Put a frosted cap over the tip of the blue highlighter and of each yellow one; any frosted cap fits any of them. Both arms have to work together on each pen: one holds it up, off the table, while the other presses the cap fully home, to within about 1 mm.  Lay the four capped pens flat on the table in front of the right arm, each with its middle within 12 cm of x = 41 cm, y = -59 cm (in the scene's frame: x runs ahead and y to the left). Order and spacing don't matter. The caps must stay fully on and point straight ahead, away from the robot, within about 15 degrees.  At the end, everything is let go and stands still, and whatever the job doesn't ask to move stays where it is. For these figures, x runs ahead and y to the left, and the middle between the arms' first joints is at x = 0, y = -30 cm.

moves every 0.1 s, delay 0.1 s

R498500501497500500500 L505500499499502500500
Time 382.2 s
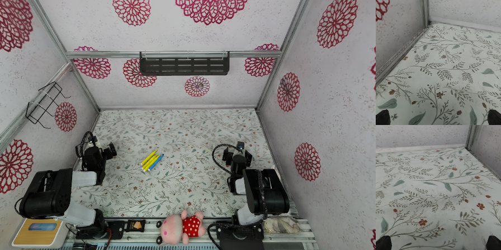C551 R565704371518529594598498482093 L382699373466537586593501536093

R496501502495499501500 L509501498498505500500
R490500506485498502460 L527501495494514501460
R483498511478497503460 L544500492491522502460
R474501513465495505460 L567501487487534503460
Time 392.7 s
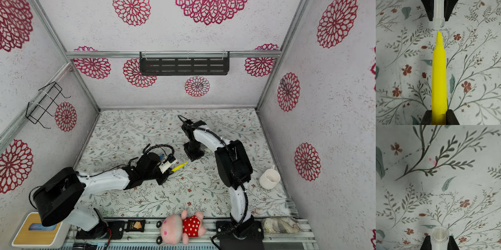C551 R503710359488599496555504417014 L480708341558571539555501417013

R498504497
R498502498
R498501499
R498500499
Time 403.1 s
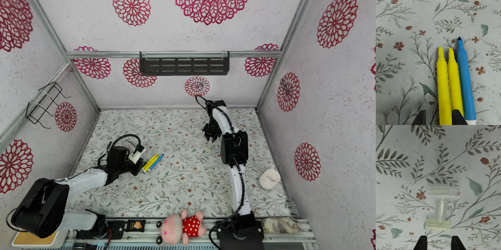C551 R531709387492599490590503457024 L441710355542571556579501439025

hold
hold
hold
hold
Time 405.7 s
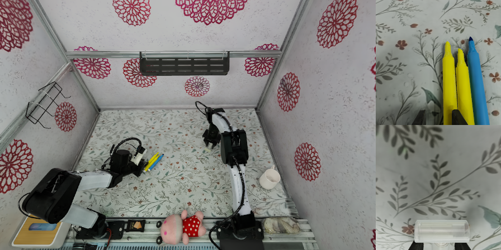C551 R531721386491599489589503456032 L441716358541567562582502444025

R501498501 L496511491495499502500
R501498501 L495511492495500503500
R501498501 L495511492495500503500
R501498501 L496510493495500502500
R500498501 L496510493495499502500
L496510493495500502500
R500498501 L496510493496500502500
L496510493496500502500
L496509493496500502500
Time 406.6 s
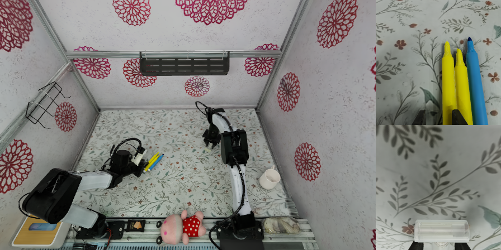C551 R531721386490599489589504455032 L441716358541567562583502444025

L496509493495500502500
L496510493495500502500
L496510493495500502500
L497510493495500502500
L497510493495500502500
L497510493495500502500
L496509493495499502500
L495509494495500502500
L494509495495500502500
L490509497495500502500
L489508499495500502500
L487508500495500502500
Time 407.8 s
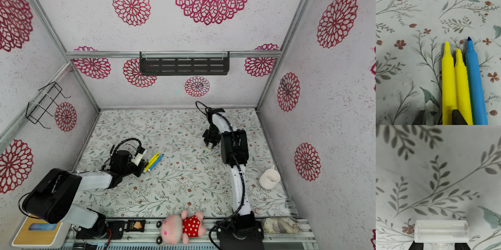C551 R531721387490599489589504455032 L441716358541567562583501444025

L485507502496500503500
L487504501497500504500
L489501500497500504500
L493493498497500504500
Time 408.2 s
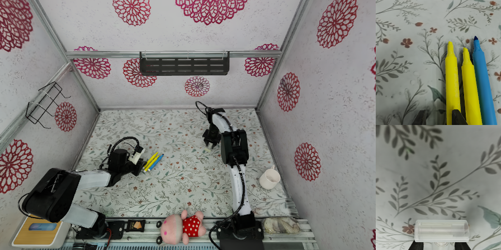C551 R531721387490599489589504455032 L439716359542567561583500444025

L493484498497500503500
L496482498498500503500
L499480501
L506480504504500500500
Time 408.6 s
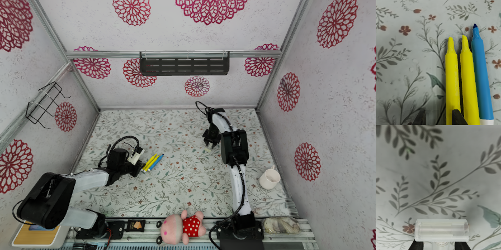C551 R531721387490599489589504455032 L437716355539573556583498444025

L511479505506500499500
L512479507507500498500
L511479508508500498500
L506478512509499497500
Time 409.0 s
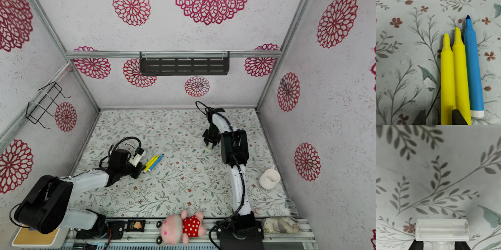C551 R531721387490599490589504455032 L439716352537576553582499443025

L505478514509499497500
L504477515509499496500
L505477515509499496500
L505477515510500496500
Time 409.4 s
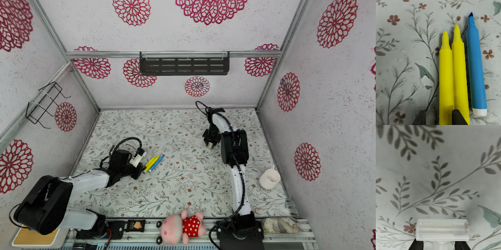C551 R531721387490599490589504455032 L439717352537577552583499444025

L505477515510500496500
L505477515509500496500
L506479514509500496500
L505483513508500497500
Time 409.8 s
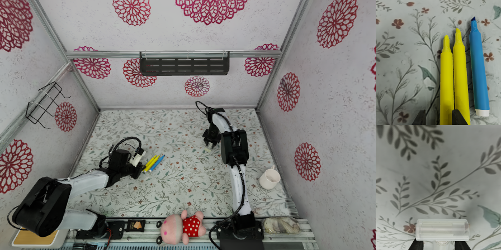C551 R531721387490599490589504455032 L439714353537575555583500444025

L505487511506500497500
L503490509504500498500
L503493506
L502495504
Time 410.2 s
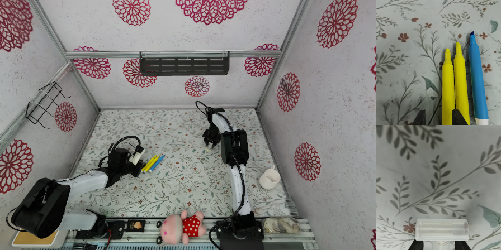C551 R531721387490599489589504455032 L440712355538572558583501444025

L501499501
hold
L501501498
L501501498
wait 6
L505501497
L510500496
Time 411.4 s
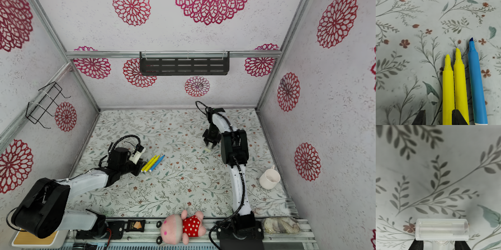C551 R531721387490599489589504455032 L440711356539571559583501444025

L524499491
L533497489
L531496491
L522496496500496501500
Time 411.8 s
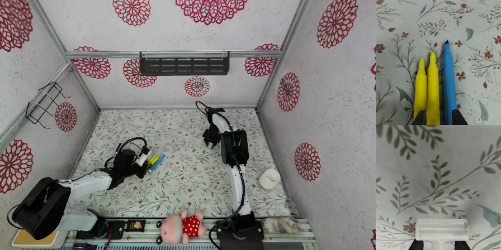C551 R531721387490599489589504455032 L450710351542571557580500440025

L507500501500494501500
L498503503500494502500
L494506503499495503500
L495506502499497503500
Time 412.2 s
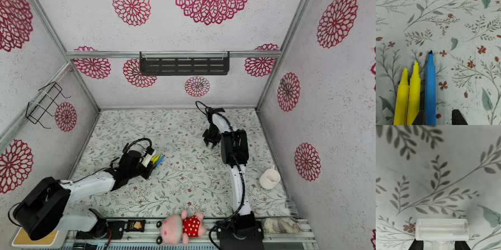C551 R531721387490599489589504455032 L455708351542570558581499441025

L496506501499498503500
L496506501499498503500
L497505501
L498504501
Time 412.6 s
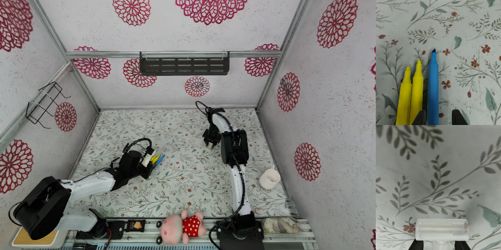C551 R531721387490599489589504455032 L454709351540571558582501443025

hold
hold
hold
hold
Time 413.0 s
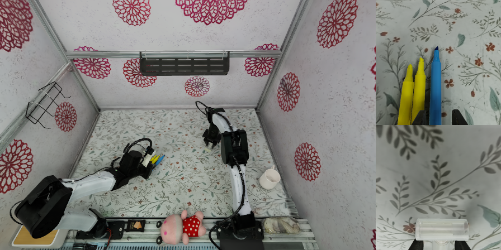C551 R531721387490599489589504455032 L453710351539571558583501444025

L500502499
L500503499
L500508499
L500513499
L500515499
L499515498
L499514498
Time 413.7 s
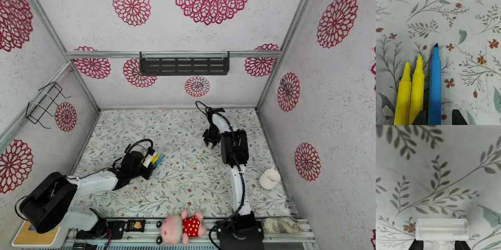C551 R531721387490599490589504455032 L454713351538572557583501444025

L499513498
L499512499
L499512498
L499509498
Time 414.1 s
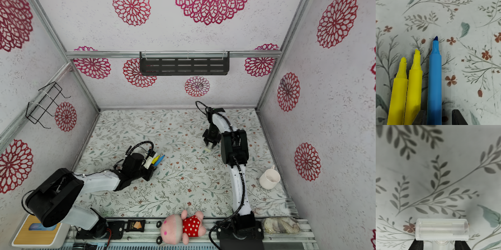C551 R531721387490599490589504455032 L454717352538572557583501444025

L499507498
L498504497
L498503497
L498504496
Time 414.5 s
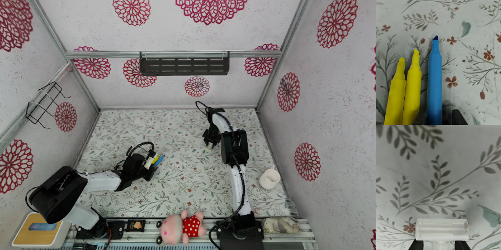C551 R531721387490599490589504455032 L454718352539572558583501444025

L497504496
L497504496
L498504496
L499501498
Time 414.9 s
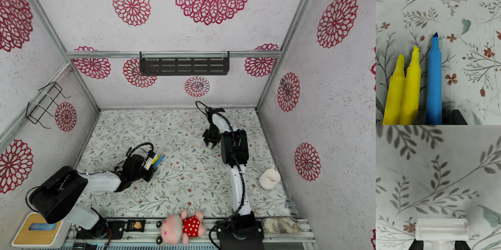C551 R531721387490599490589504455032 L454719351539572558583501444025

hold
hold
hold
R500500500500500500468 L500500500500500500474
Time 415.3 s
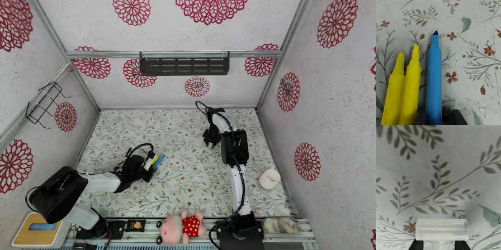C551 R531721387490599490589504455032 L454719351539571558583501444025

R500500500500500500468 L500500500500500500474
R500500500500500500486 L500500500500500500487
R500500500500500500487 L500500500500500500487
R500500500500500500487 L500500500500500500487
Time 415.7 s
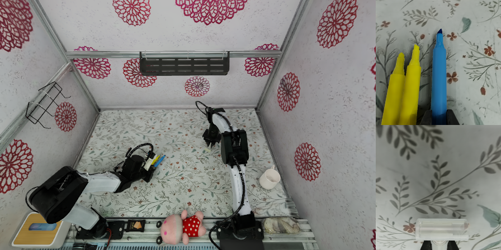C551 R531721387490599490589504455014 L454719351539571558583501444013

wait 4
R500496500 L500495500
R500492500 L500490500
R499481499 L501477500
R499472497 L502465500
R492472488499505500490 L514463497501505499490
